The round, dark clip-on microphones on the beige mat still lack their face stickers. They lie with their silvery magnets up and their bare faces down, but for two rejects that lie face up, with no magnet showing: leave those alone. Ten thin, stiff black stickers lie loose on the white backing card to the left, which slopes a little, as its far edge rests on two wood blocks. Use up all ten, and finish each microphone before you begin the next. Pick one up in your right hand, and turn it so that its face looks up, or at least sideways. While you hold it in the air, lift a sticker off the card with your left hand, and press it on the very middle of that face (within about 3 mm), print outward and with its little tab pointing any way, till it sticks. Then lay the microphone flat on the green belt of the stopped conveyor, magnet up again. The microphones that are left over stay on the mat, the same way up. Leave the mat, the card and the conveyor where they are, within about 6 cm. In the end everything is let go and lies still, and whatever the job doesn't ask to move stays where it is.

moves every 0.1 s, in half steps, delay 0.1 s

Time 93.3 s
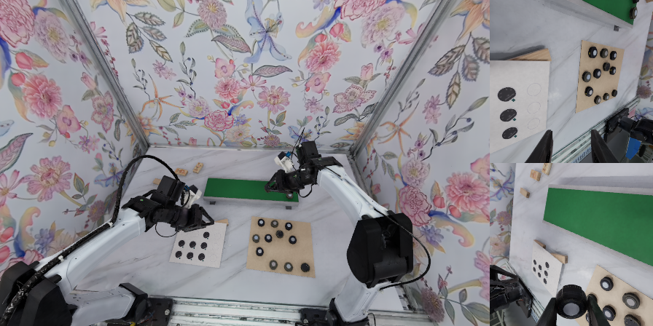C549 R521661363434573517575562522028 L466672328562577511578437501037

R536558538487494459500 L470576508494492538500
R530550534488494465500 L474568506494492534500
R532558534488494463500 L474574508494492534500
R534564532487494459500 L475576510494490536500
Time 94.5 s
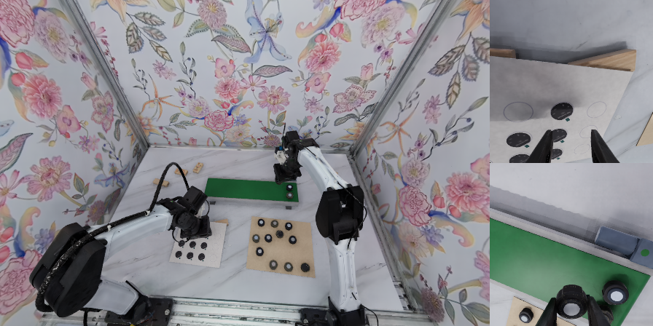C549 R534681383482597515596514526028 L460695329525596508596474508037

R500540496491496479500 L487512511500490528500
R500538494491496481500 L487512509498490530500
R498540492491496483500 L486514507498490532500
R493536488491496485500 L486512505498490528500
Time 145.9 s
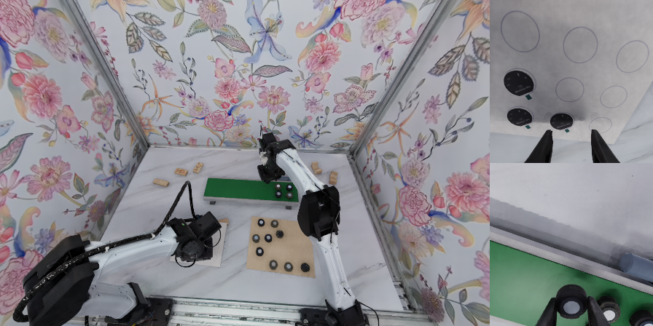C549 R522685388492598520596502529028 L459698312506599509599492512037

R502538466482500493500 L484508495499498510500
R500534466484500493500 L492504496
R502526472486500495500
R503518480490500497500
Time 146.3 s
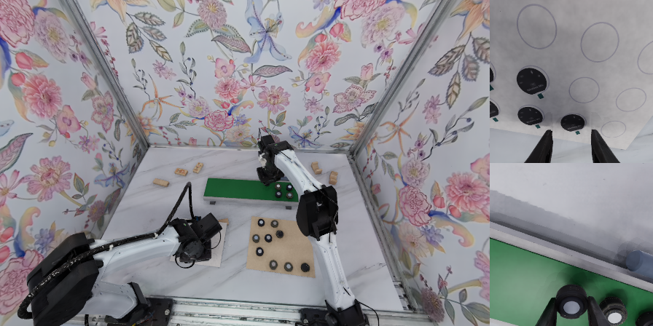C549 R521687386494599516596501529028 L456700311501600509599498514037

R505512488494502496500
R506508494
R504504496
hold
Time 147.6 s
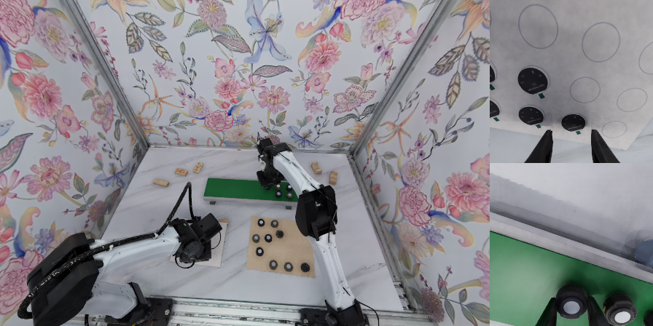C549 R522690383497599511596500529028 L456700311501600509599498514037

R498490504502500502513 L502506502
R498480502508500504508 L502508502
R498468498512502507500 L502508502
R501452482523506511500 L502506502
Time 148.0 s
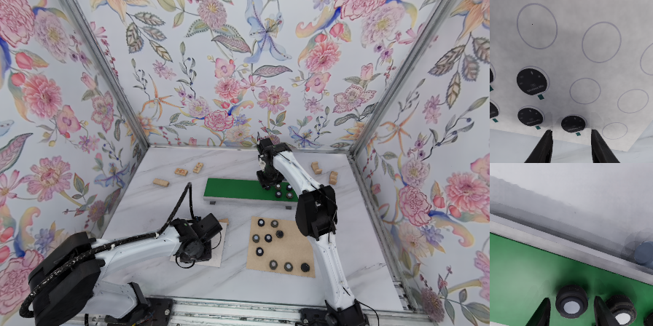C549 R522691383496599512596500529040 L456700311500600509599498514037

R502430472533508514500 L502506502
R502418460541508518505 L500506500
R498416460547508521505 L500506500
R492438474541506518500 L500506500
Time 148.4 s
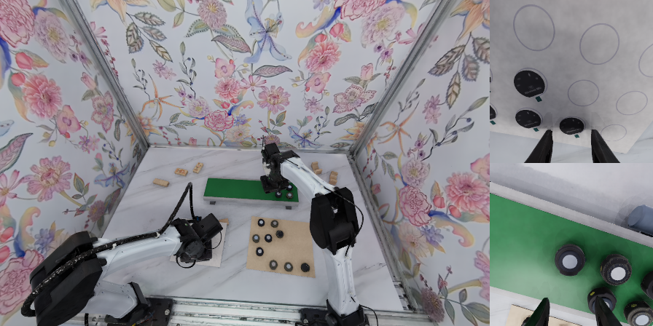C549 R525685373493598520597501526043 L457700311501600509599498514037

R494462468531508514500 L498508500
R496480462523508513500 L498508498
R504494438515508511500 L498506498
R506502432508508507500 L498504498
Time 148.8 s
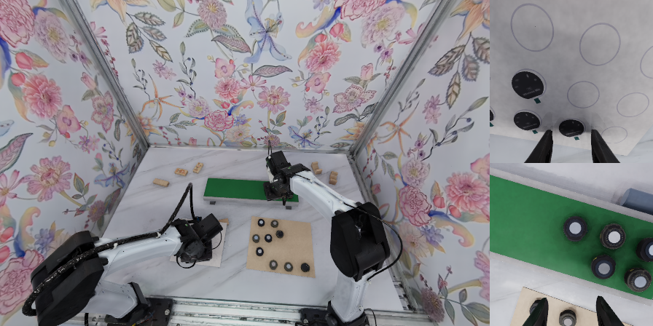C549 R526680364489594532597504523044 L457701311501600509599498514037

R504508436502508504500 L498504500
R504520436498508502500 L498504498
R503520458496506500500 L498504498
R506536460490508499500 L500504500
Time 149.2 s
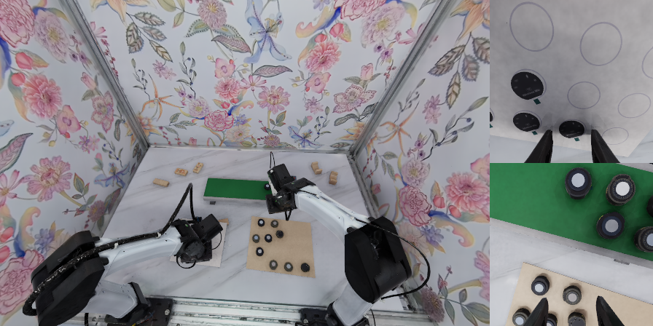C549 R527684351489595530598505520044 L457701311501600509599498514037

R504542468488508497500
R506544468488506495500
R506552472484506493500 L500502500
R507556478484508493500
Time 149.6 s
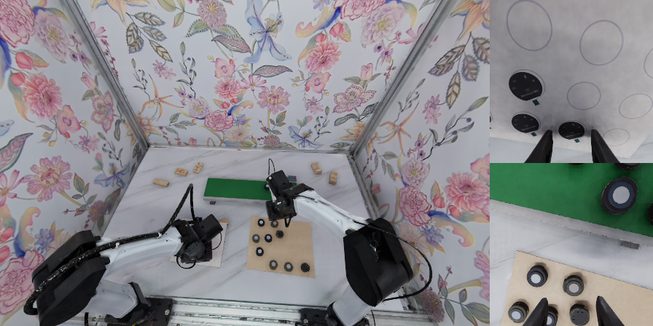C549 R527687348490596527598505517044 L457702311501600509599498513037

R507556480484508493500
R507554480483506491500 L500502500
R505546482484506493500 L500504500
R505542484486504493500
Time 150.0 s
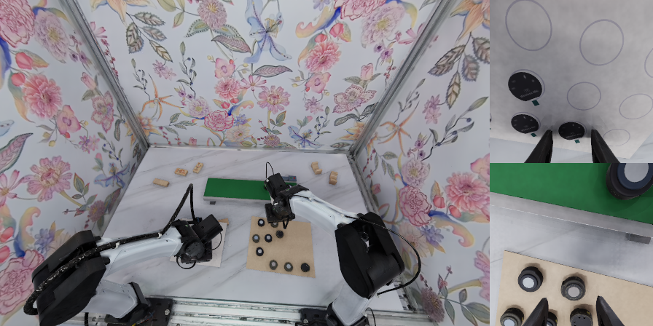C549 R527693346494598520599504513044 L457702311501600509599498513037

R505536486488502493500
R505530488490502495500 L500502502
R503526490490500495500
R503526490490500495500 L500504500
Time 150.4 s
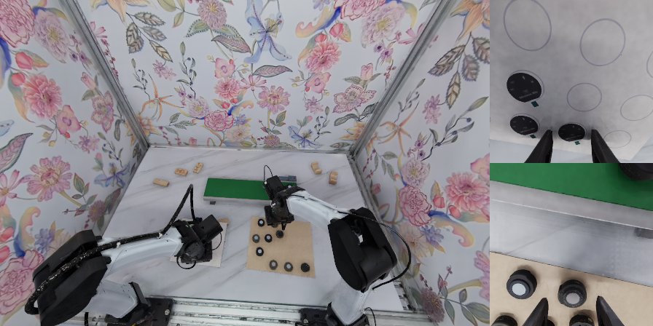C549 R527697345495599517599503512044 L457703311501600509599498513037

R504526492492500495500
R502520494492500495500 L500504500
R502518494494500496500 L500506502
R502514496494500496500 L500506502
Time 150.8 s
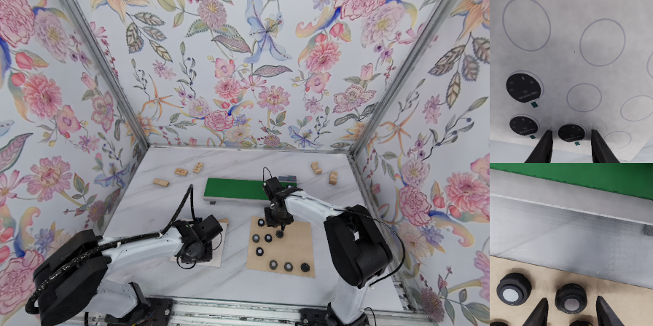C549 R528699345497599514599502512044 L457703311501600509599498513037

R502512494494500496500 L500504500
R502512494496500496500 L500504500
R502510494 L500504502
R502510494 L500504500
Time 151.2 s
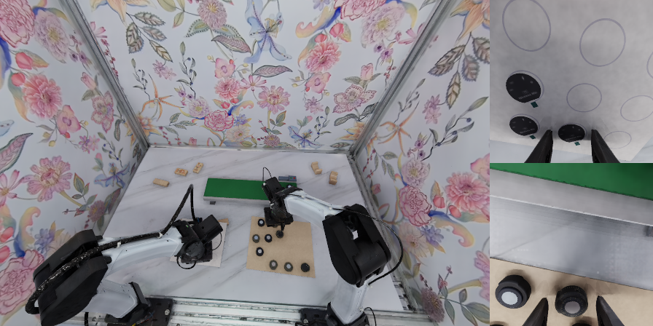C549 R528700345497599514599501512044 L457703311501600509599498513037

R502510494 L500504500
R502508494 L500504500
R502506496 L500504500
L500504500
L500504500
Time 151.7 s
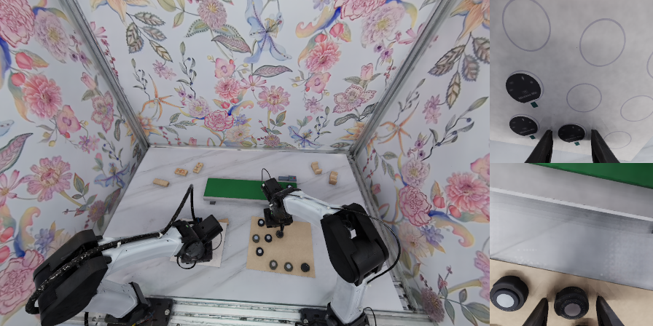C549 R528701344498599512599500512044 L457703311501600509599498513037

L500504500
L500504500
L500504500
R500500500500500500478 L500504500
R500500500500500500478 L500504500
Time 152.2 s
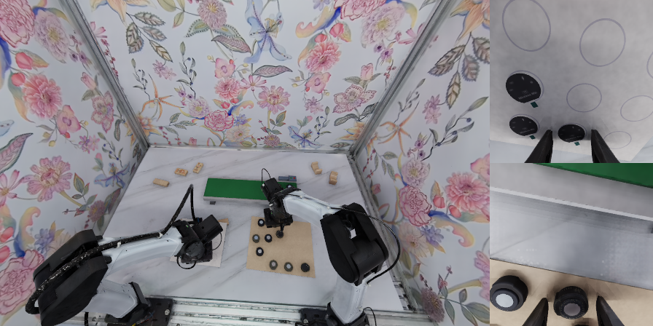C549 R528701344498599512599500512040 L457703311501600509599498513037

R500500500500500500488 L500504500
R500500500500500500493 L500504500
R500500500500500500493 L500504500
R500500500500500500493 L500504500
R500490500 L500504500
R500480500 L500504500
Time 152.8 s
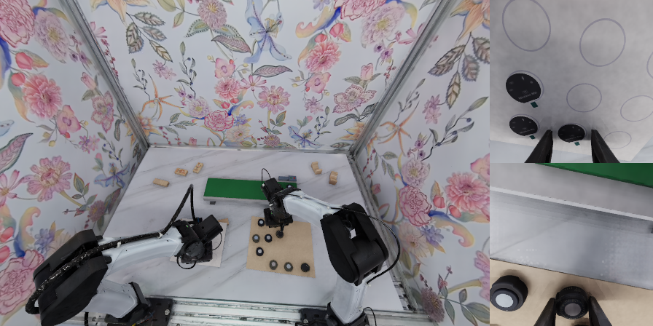C549 R528701344498599512599500512030 L457703311501600509599498513037

R498468500499500510490 L500504500
R498458498499502522490 L500504500
R494444494500502538490 L500504500
R488428495501502550490 L500504500
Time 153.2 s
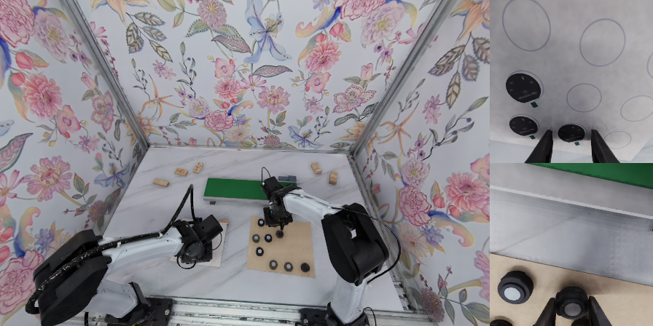C549 R527699344495599511599504511030 L457703311501600509599498513037

R479416487504502558490 L500504500
R470418476502500560490 L500504500
R460420466502496562490 L500504500500498502483
R452418469502496564490 L500504500500498502483
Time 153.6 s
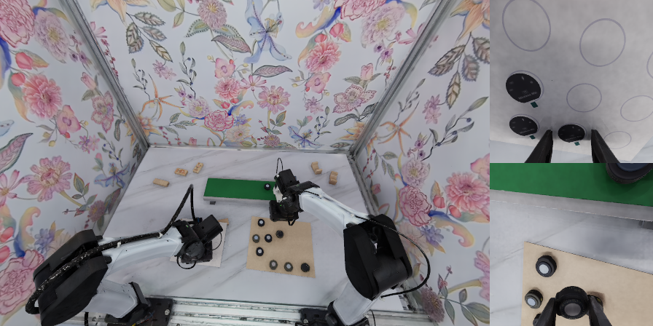C549 R526687344472595513596527507030 L457703311502600509599497513033

R448416471504498564490 L494504500500498504490
R444414473506498566490 L492506498
R442414473506500568490 L492504498
R442412473508500570490 L492504498
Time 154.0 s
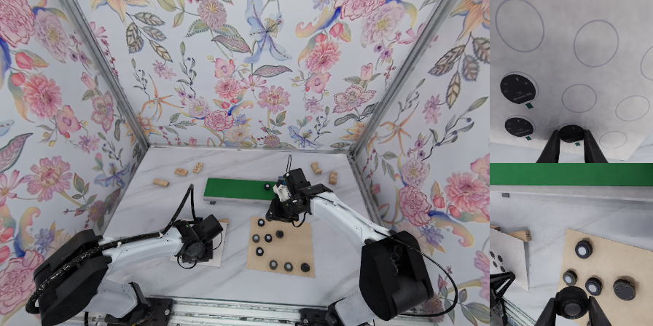C549 R519676339446583514584554507030 L458703312503600509599496513024

R440410476508498570490 L492504498500498504506
R438406476508498570490 L492504498
R439402478510498570490 L492498496
R438402476510498571490 L492492496
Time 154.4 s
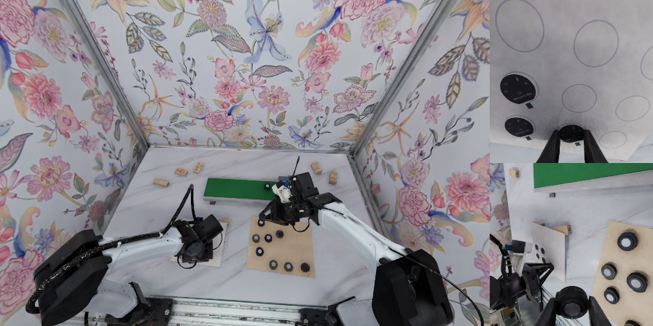C549 R512668335425565516566575503030 L458703312503600509599496513024

R438400476510496571490 L492480496
R434398472510494571490 L492468495
R438398474510494571490 L494456494500500494500
R444400475510494571490 L498442496501502484500
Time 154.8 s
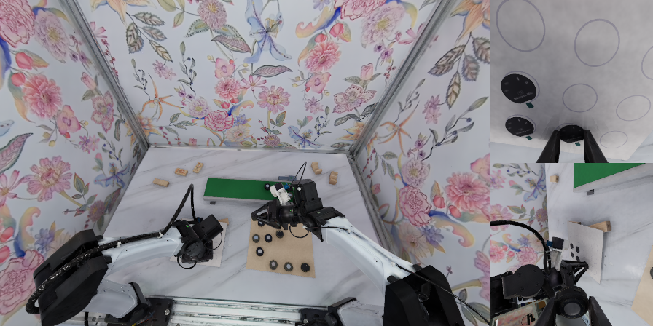C549 R505661332412545518545589500030 L457703311502600508599497513024

R457404481510494571490 L506426502504504466500
R465406482510496571490 L510420501503508456500
R473412484510496570490 L512416499503512452500
R477420483508498568490 L518412497501514450500
